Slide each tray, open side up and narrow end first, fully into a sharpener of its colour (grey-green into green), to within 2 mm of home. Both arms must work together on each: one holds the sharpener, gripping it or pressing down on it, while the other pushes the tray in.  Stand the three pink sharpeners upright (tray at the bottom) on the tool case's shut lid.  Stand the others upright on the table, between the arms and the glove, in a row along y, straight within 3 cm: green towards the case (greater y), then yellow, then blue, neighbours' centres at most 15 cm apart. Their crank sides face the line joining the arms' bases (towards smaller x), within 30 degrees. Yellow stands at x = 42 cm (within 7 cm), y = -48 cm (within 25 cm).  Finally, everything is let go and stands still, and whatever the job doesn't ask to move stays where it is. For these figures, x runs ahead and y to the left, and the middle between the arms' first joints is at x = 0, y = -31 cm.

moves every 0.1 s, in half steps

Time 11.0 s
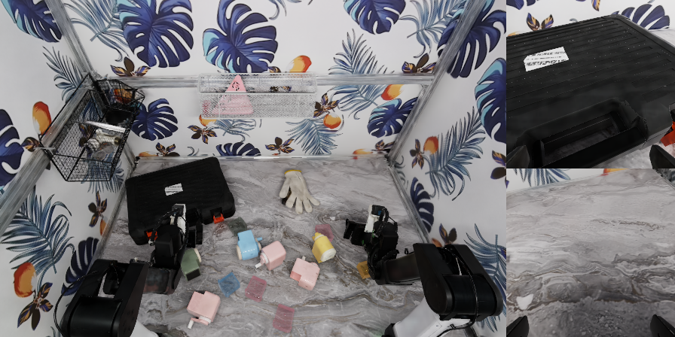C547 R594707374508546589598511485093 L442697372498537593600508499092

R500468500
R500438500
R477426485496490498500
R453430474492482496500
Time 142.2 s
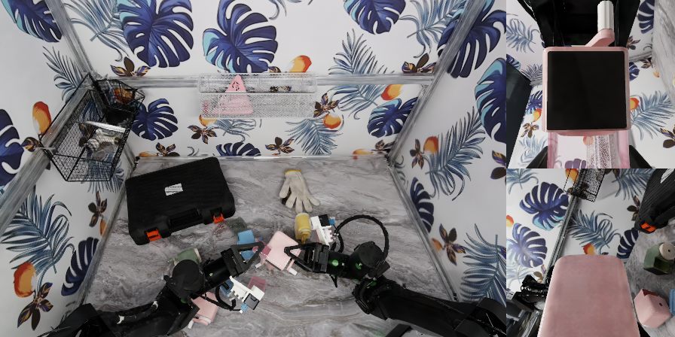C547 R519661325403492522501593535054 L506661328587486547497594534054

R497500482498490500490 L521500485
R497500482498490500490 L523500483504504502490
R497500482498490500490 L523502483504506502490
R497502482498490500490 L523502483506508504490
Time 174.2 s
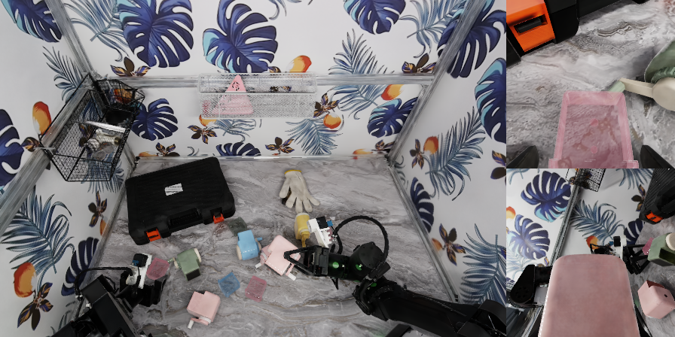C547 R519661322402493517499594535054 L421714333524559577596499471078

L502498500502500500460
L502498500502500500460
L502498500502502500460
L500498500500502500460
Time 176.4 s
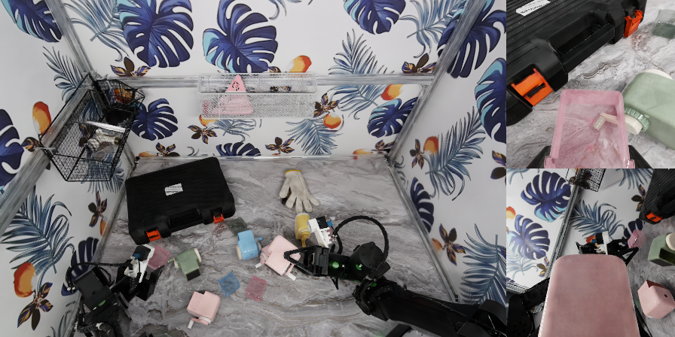C547 R519661322402493517499594535054 L426697335529552581590513459054

L557476491523538521490
L556476493527538521490
L559478491527538521490
L557480491529538521490
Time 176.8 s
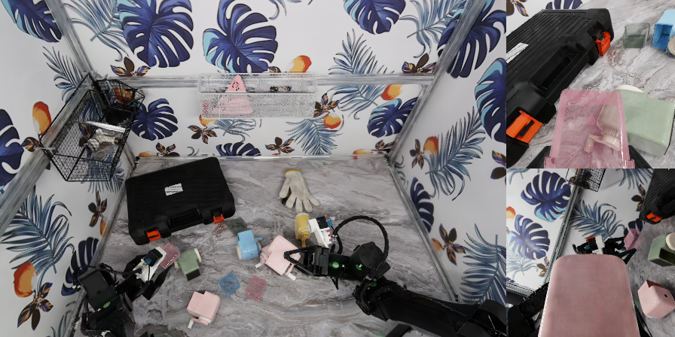C547 R519661322402493517499594535054 L435691334540543581576532444054

L555480491529538521490
L555480491531536522490
L554478493533536522490
L552476493535536522490
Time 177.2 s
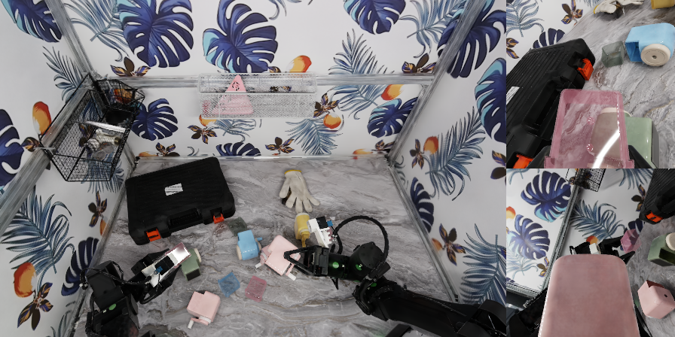C547 R519661322402493517499594535054 L442687334551537578562547437054

L548474496535536522490
L548474496537534522490
L548472496539534522490
L548470496541534520490
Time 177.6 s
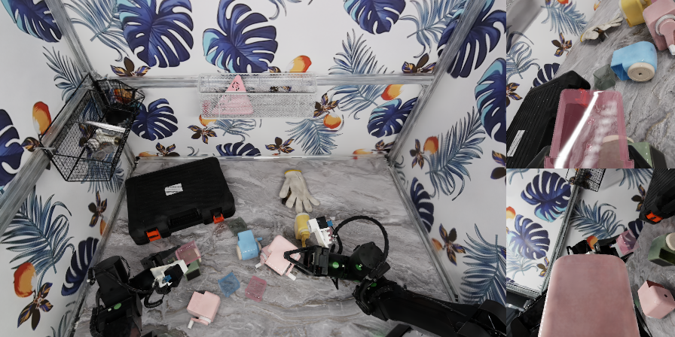C547 R519661322402493517499594535054 L452682333564528572541566437054

L546472496541532520490
L546472496541532518490
L546472496541532518490
L546472496543530516490
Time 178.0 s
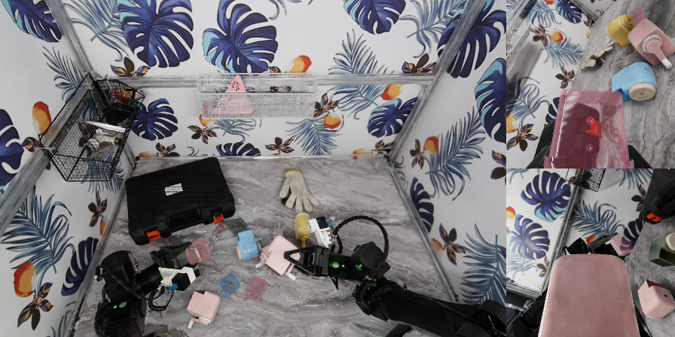C547 R519661322402493517499594535054 L460676332574521564524581446054

L546472498543530516490
L544472498543530516490
L544470500545528514490
L544466500547528514490
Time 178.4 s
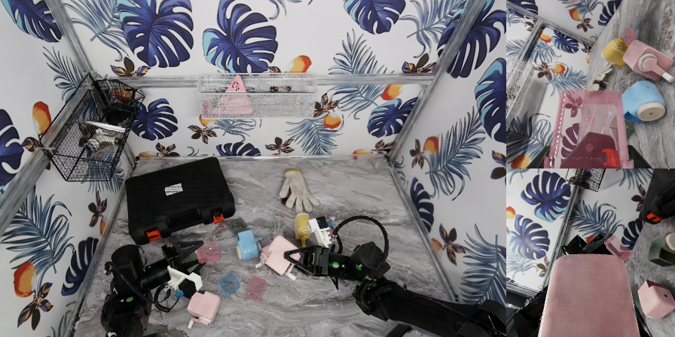C547 R519661322402493517499594535054 L468673332584515552509591460054

L544460502549528512490
L542458502552528510490
L542452504554528511490
L542448504556526509490
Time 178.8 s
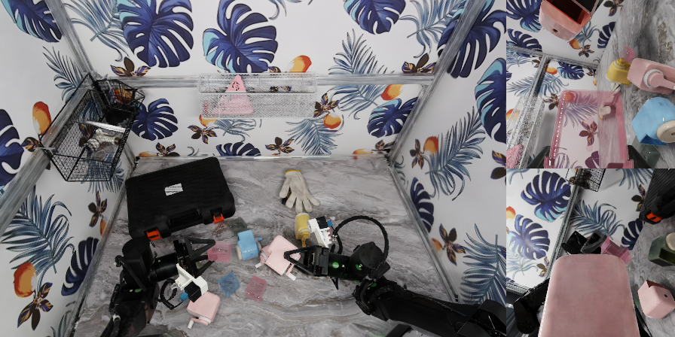C547 R519661322402493517499594535054 L475670331592510539499597477054

L544448502556526507490
L544450502556526505490
L544454504554526505490
L542452504556526503490
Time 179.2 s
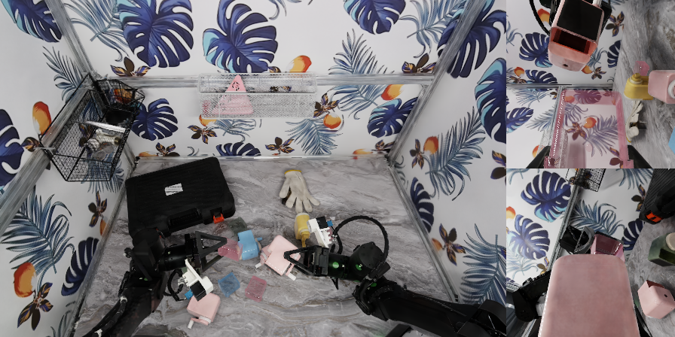C547 R519661322402493517499594535054 L483664331597504524495600501054

L542452502556524501490
L542456500554524499490
L544456500554524499490
L528466501540514498490
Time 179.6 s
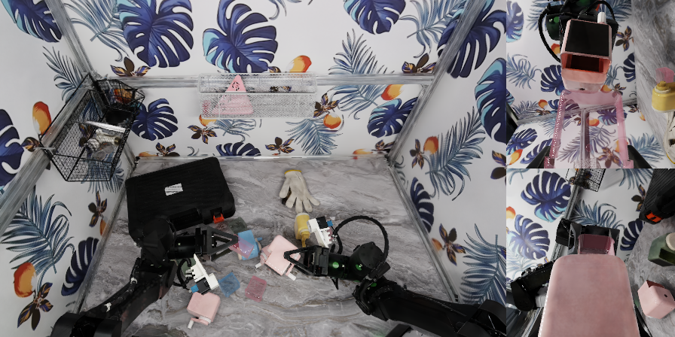C547 R519661322402493517499594535054 L490659330600500508498597526054

L514476505526504497490
L502490504512498499490
L500494506506496498490
L500496508502494500490
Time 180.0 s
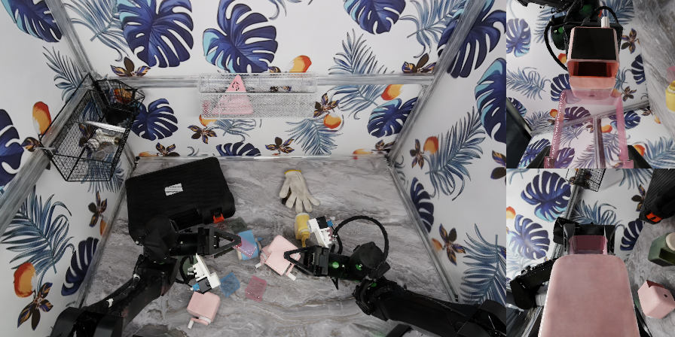C547 R519661322402493517499594535054 L491657330600499504499594534054

L500496510502494500490
L500496510
L500496508
L500498506
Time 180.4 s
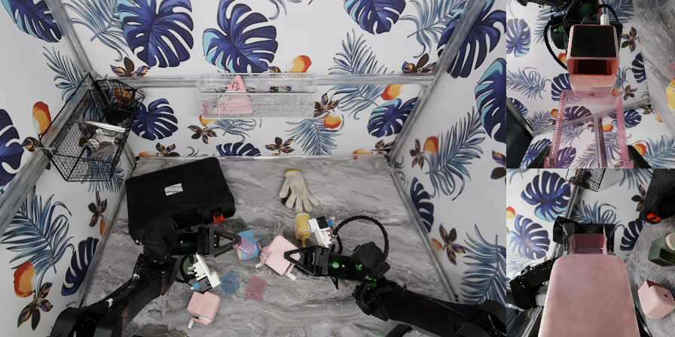C547 R519661322402493517499594535054 L491657330600499505499594534054

hold
hold
hold
hold
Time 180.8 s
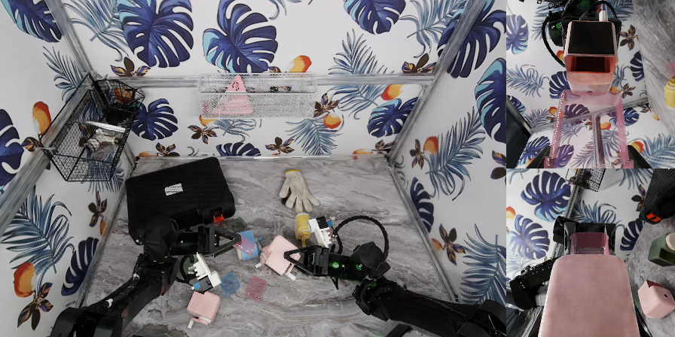C547 R519661322402493517499594535054 L491657331600500506498594533054

hold
hold
hold
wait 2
L505506488496496492490
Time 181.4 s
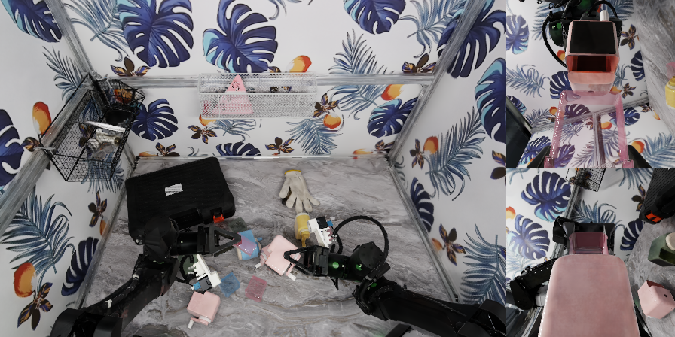C547 R519661322402493517499594535054 L491657331600500506498594534054

L511512479495492486490
L514520469489488479490
L513522471487488477490
L507508482491488480490
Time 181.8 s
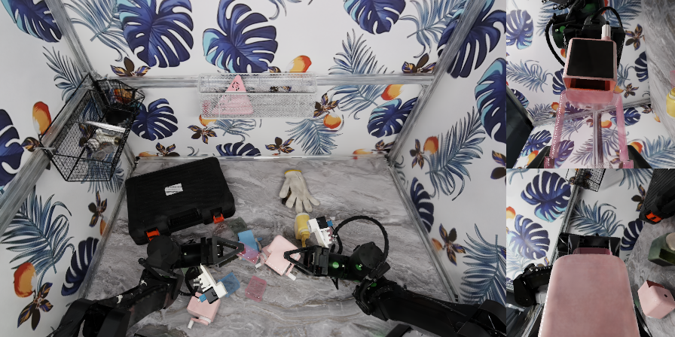C547 R519661322402493517499594535054 L494661326599493510504595530054

L506498490497490486490
L508494492498492490490
L512504491496494494490
L510510490494496496490
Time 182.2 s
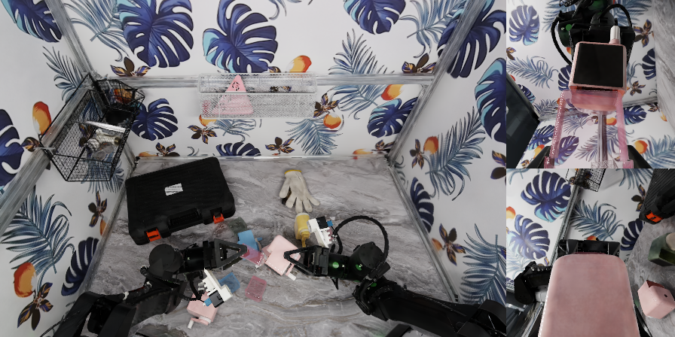C547 R519661322402493517499594535054 L496660324599488511508595531054

L508510496494496498490
L508508502496496498490
L508508504496496498490
L508508508496496500490
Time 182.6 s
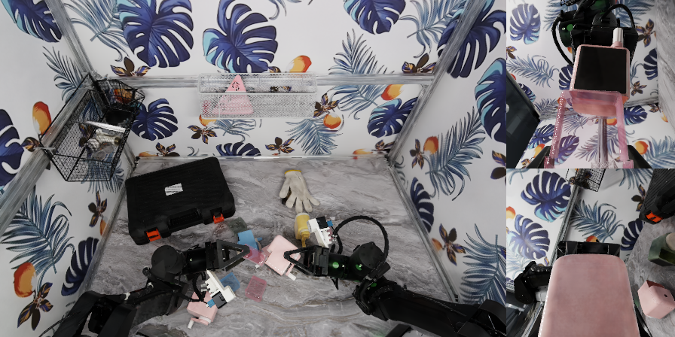C547 R519661322402493517499594535054 L498659324598487512509595531054

L506508508
L504510506
L504510504
L502510502
L502510504
L502510502
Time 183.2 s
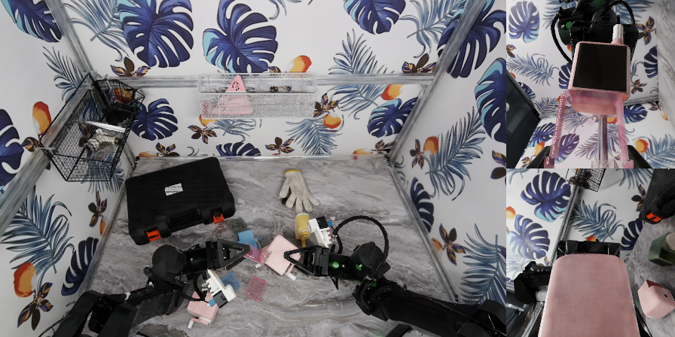C547 R519661322402493517499594535054 L498659325598487513508595531054

L502510502
L502508500
L502506500
L502504498
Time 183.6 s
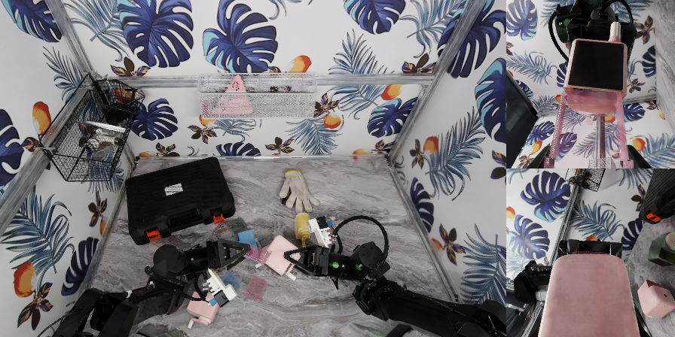C547 R519661322402493517499594535054 L498660325598487514508595530054

L500504496
L500502496
L500502496
L500502496
L500502496
L500502496
L500502496
hold
L500502496
L502500502498510504490
L504498506496520510490
L504496508498524510490
L504496508498526510490
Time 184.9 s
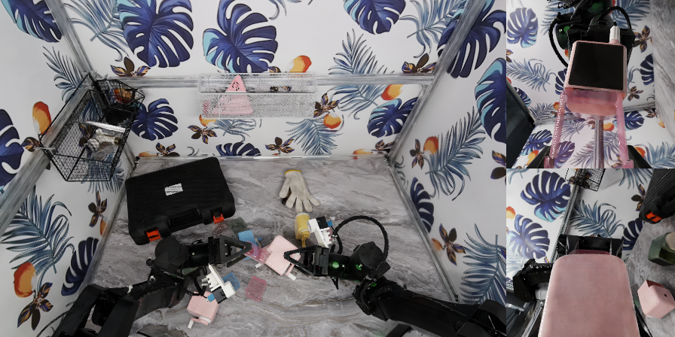C547 R519661322402493517499594535054 L499660326599490507507596529054

L504500504498518506490
L504500502498510504490
L506498506
L508496510
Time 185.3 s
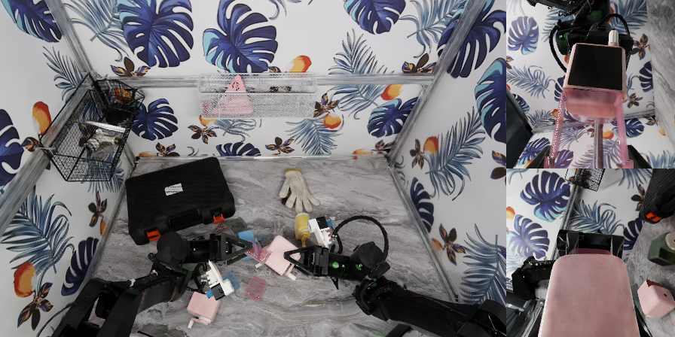C547 R519661322402493517499594535054 L499660327600492502507596528054

L509494514
L513492517
L513492515
L511492513
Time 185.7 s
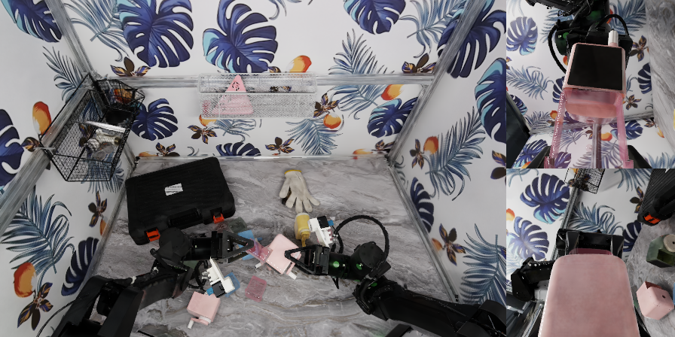C547 R519661323402493518500594535054 L500660328600493501506596527054

R496498496 L512492511
R496498496 L512492511
R496498494 L512492509
R496500494 L514492507
